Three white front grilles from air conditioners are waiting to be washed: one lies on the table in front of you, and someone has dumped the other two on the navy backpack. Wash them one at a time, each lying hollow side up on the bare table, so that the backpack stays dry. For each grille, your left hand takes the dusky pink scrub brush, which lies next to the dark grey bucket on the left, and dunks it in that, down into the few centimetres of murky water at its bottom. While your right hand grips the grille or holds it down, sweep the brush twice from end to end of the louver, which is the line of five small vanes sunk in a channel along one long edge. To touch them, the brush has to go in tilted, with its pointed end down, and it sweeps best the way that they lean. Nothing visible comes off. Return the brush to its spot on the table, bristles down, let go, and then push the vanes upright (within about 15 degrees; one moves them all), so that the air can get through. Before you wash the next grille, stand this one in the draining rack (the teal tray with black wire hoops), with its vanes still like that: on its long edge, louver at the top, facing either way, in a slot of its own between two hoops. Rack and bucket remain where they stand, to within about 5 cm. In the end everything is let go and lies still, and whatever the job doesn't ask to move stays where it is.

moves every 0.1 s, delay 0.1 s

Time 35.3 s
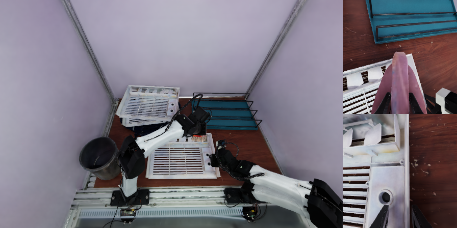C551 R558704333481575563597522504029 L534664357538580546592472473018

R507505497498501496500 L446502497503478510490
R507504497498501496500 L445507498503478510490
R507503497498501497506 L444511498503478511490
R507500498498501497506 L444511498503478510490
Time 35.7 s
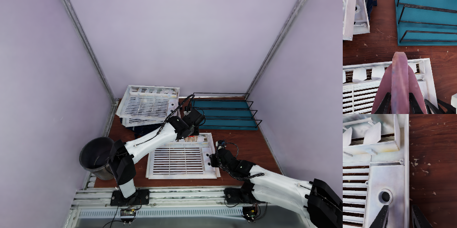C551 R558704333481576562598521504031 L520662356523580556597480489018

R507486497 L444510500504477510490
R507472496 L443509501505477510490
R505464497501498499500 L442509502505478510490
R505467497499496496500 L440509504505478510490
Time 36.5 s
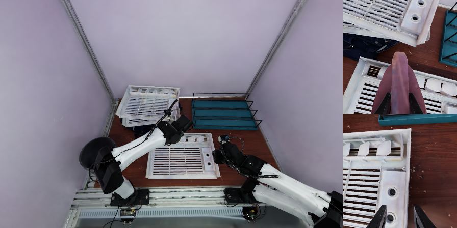C551 R559689333481577561598517510035 L493663356490575566597492524018

R486496505493480490500 L440510508505478511490
R484495507494479491500 L441510508505478511490
R482495508495479491500 L441511508505478511490
R482496508495479492500 L441511507505478511490
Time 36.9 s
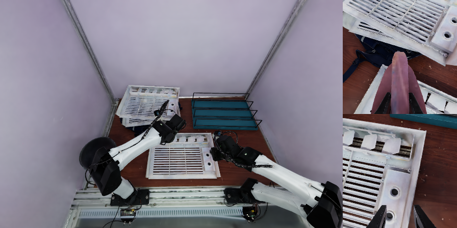C551 R556688335480583552597507525035 L478665359472570566591497542018

R482496508495479493500 L442511507505478511490
R483497509495479493500 L444510507505478511490
R483498508495479492500 L445511508505478511490
R483498508495479492500 L445513507504478512490
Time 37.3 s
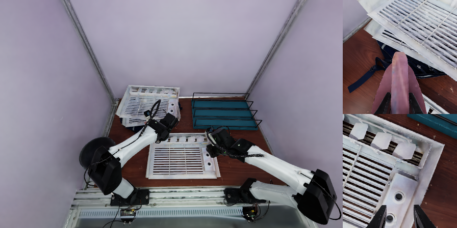C551 R550687339479588543589500545035 L461667362453564561579500561018

R483499508495479493500 L445516507503478512490
R483500507494479493500 L446518506502478513490
R484501507494480493500 L446518505502478513490
R484501507494480493500 L446517503502478513490
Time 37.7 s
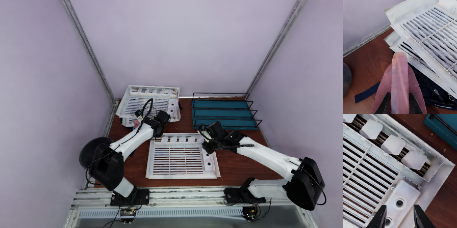C551 R544686343479591535579495561035 L447669366437558552564501576018

R485501507494479493500 L446517500502478513490
R485502506493479492500 L446516498502478514490
R485503505493479492500 L446517495501479514490
R486504505493479492500 L446517494501479514490
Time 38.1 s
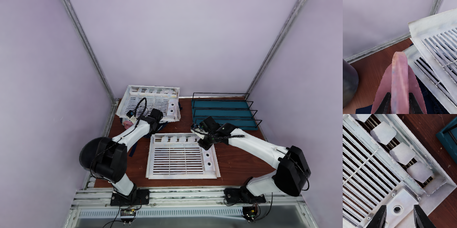C551 R539686347481594527565492575035 L433672368424551540547501588018

R487504503492479492500 L447518492501480513490
R487504503492479493500 L448519491501481513490
R487505503492479493500 L450522489500481513490
R487506502492479492500 L451524488500482513490
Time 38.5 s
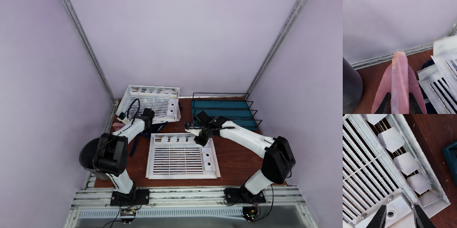C551 R535686351483596521552490585035 L420676368415545528531499595018

R487507501491479492500 L454528487499483512490
R486508500491479492500 L456531485499484511490
R486509499491479492500 L460534485498485511490
R488509498491480492500 L465534485498486510490
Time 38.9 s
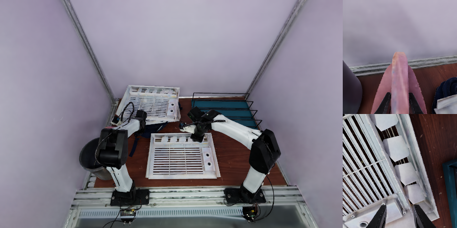C551 R530686355488598515534490593035 L407683367409539516515496599018

R492508495492484494500 L474528486497489509490
R494508494492486494500 L482526487497493507490
R496509493492487495500 L488524487496495507490
R494509495493488495500 L490525487495496506490
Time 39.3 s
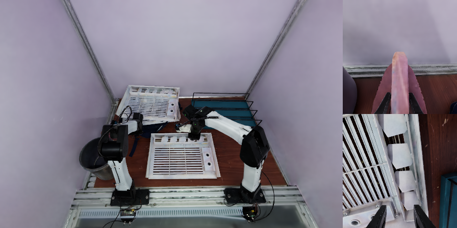C551 R526687358492599510518492598035 L401691367407535509507493600018

R496510494493490495500 L490525486493496506490
R497509493493491496500 L490522485493496506490
R497509494494492496500 L491518485493496506490
R496509495494491496500 L492517484493497505490
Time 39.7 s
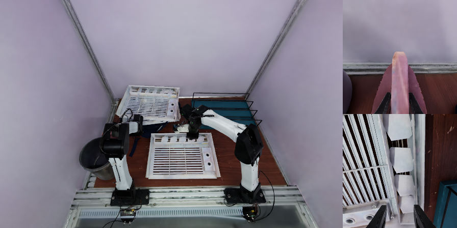C551 R524688358494600507511494599035 L400695367407535508506493600018

R495510495493491495500 L492516484493497505490
R495511496493490495500 L492516484492497505490
R497511495493491495500 L492516484492497505490
R500510492494493495500 L492515483491497505490
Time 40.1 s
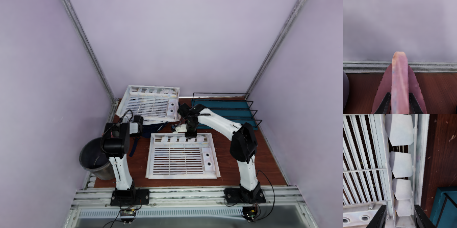C551 R522689360495600505503495600035 L400697367407535508506492599018

R502508491495495496500 L492513483491497505490
R502507491495497497500 L492511483491497505490
R502506492496498497500 L492511483491497505490
R502506492496499498500 L492511483491497505490
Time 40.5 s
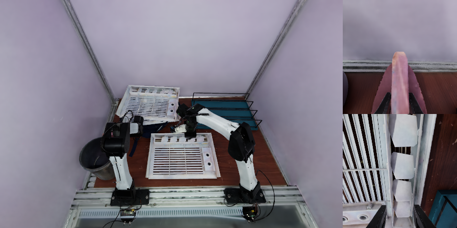C551 R522690360497600504500496600035 L400698368407535508506491599018

R502506493496499498500 L492511483491497505490
R502506494496499498500 L493510484492497504490
R501505495497499498500 L496505489495498503490
R500503496 L499503494497499501490
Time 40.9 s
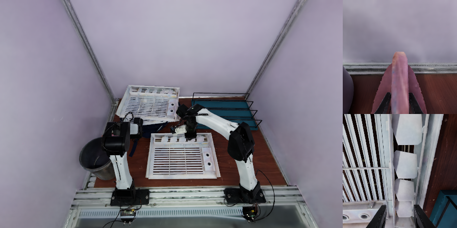C551 R522692358499600501499499600035 L398700364405531504503497600018

R499500498 L500502496
R499498500 L500502498
L500502499
L500502499
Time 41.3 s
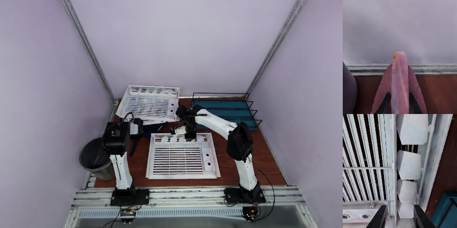C551 R522692358500600500498500600035 L398700363405530503503498600018

L500502499
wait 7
L500502500499500499524
L500502500499500499524
L500501500499500499521
L501499502
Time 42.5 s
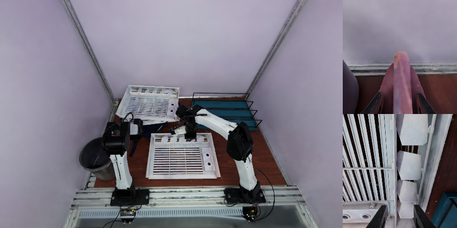C551 R522692358500600500498500600035 L398701362405530502503501600041

L502498503
L502498504
R500513497499501501500 L506490503
R501526494 L511481503
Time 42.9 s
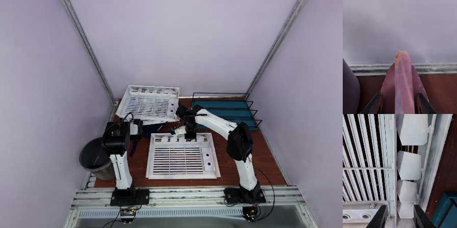C551 R522692358499600500498500600035 L398701362405530502502502600042

R501535494 L516472503502501500500
R500532497 L518466502
R496520503502502502500 L517468500503501501500
R496516504502501502500 L513468498
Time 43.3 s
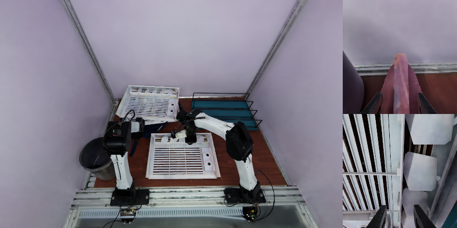C551 R523701356500600498498502600035 L401696363405530502503503600042

R498515501 L511471497
R500516499 L510473498502500502500
R501515498 L509474499
R502514498 L508476499503501502500
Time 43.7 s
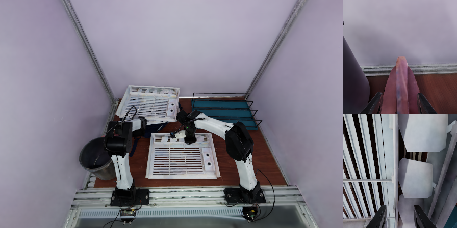C551 R522702357498600500498500600035 L404691362405530501502503600042

R502515497 L508477499503501502500
R503515496 L506479500503501501500
R504517496498501498500 L505481502504501501500
R505519495498501498500 L503483502504501501500
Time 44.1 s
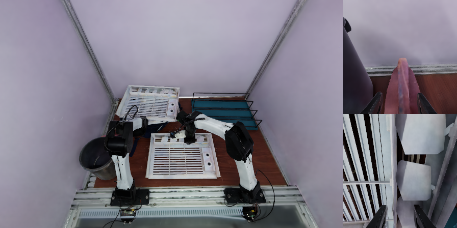C551 R522703358497600501498499600035 L405689362404529501502504600042

R506519496498501498500 L503485502504501501500
R505516496498501498500 L503485503504501501500
R503513497 L503485503504501501500
R503512497 L503487503504501501500
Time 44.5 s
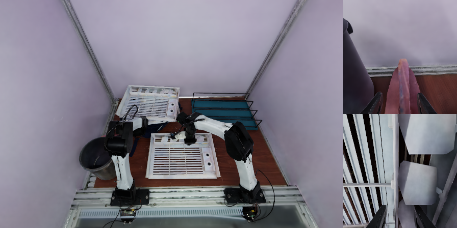C551 R522705357498600501498499600035 L405687362404529501502504600042

R504512497498501498500 L502491502
R504512496498501498500 L501496501
R503511496498501498500
R502509497
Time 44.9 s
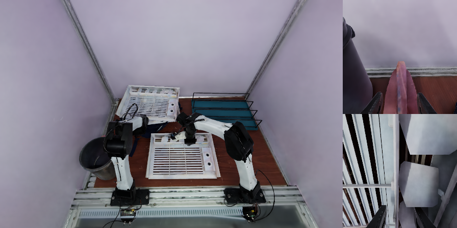C551 R522706357498600500498499600035 L406685362404529502502501600042

R501505499
R502504499
R502502499
hold
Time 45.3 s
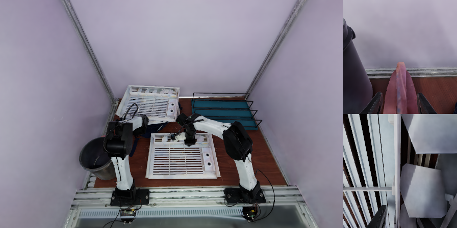C551 R522708357499600500499500600035 L406684362404528502503501600042

hold
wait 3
R497498499
R494497499
R491493500
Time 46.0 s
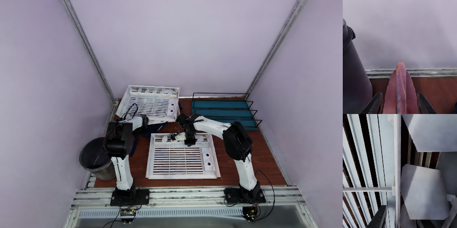C551 R523708356499600499499501600035 L406684362404528502503501600042

R488487501
R485482501
R484480501
R484481501
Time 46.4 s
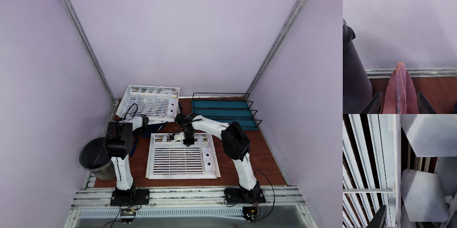C551 R521707356500600498500502600035 L406684362404528502503501600042

R484484501
R486487501
R488488501
R491490501
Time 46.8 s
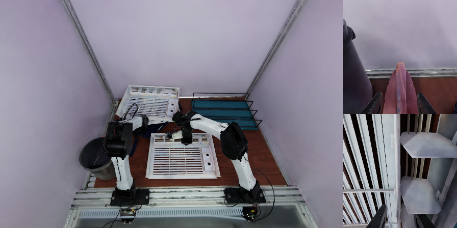C551 R518704356500600498500502600035 L406684362404528502503501600042

R493491501
R493493502
R493493502
R493493502
R493493502
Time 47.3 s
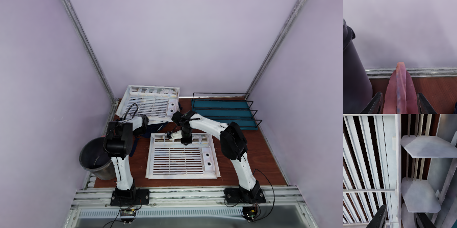C551 R517703356501600498500502600035 L406684362404528502503501600042

R494494502
R495495501
R497497501
R498498501
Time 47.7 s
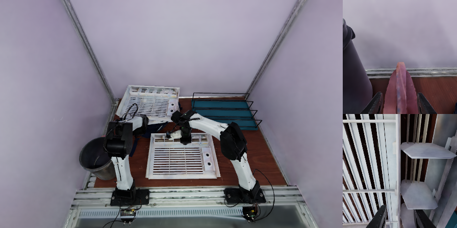C551 R516702356500600499499501600035 L406684362404528502503501600042

R499498501
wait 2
R508499501
R515498501
R515499501
R516500501
